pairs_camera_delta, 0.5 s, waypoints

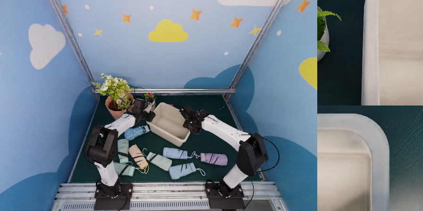R 213 141 875, 14 28 95, 84 48 -27, 45. L -50 61 951, 45 0 89, 84 33 -43, 45. Camera 898, 1 -65 -76

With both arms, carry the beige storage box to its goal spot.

R: position x=+3 y=+8 z=+4 rotation rx=-1.6 ry=-0.3 rz=+0.2 grip=-1 | L: position x=+0 y=+1 z=+3 rotation rx=+0.6 ry=+0.1 rz=-0.2 grip=-1
